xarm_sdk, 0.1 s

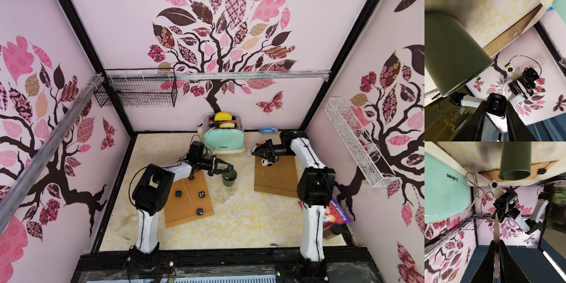R 457 -122 209, -4 98 -19, -100 -4 1, 9. L 406 5 137, 7 -96 -27, 80 -11 58, 31. Camera -85 39 907, 65 5 -76, 8 -100 0
right.set_servo_cartesian([457.4, -121.6, 208.9, 178.4, 78.8, -89.1])
right.set_gripper_position(83)
left.set_servo_cartesian([405.6, 5.0, 136.6, 115.0, 49.8, 23.7])
left.set_gripper_position(290)

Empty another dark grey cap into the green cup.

right.set_servo_cartesian([457.4, -121.6, 209.1, 178.2, 78.8, -89.2])
right.set_gripper_position(0)
left.set_servo_cartesian([400.0, 5.3, 124.1, 117.4, 62.9, 18.0])
left.set_gripper_position(184)
